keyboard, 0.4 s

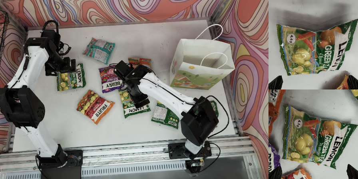R 4 790 231, -3 100 2, 47 3 -88, 93. L -345 797 353, 0 100 -1, 99 0 16, 93. Camera 890, 0 95 31, 100 0 0

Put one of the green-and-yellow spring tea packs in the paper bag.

R> a3 f2 w1
